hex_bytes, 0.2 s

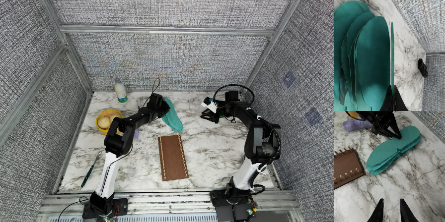R 232 754 558, -73 62 29, 38 1 93, 24. L 32 827 665, 55 57 61, 60 -78 20, 2. Camera 896, 2 79 61, 100 -3 0

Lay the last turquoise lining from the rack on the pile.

8028017FC800800800BA17FC7FD803800800800FFF
